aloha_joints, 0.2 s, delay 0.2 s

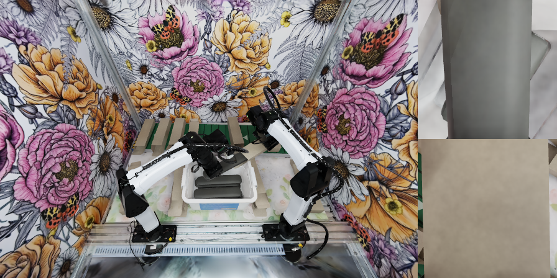R joints 21 101 106 -83 28 78, 355 -248 238, 35 -37 -86, -84 -52 -12, 70. L joints -54 93 99 -77 2 5, 197 18 228, 15 -26 -95, -87 -49 0, 46. Camera -176 30 853, 67 2 -74, 0 -100 -3
[-0.942, 1.631, 1.723, -1.351, 0.040, 0.095, 0.49, 0.368, 1.767, 1.853, -1.456, 0.492, 1.368, 0.74]

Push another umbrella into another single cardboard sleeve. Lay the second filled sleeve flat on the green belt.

[-0.959, 1.821, 1.909, -1.356, 0.023, 0.082, 0.37, 0.339, 1.753, 1.771, -1.396, 0.424, 1.347, 0.67]
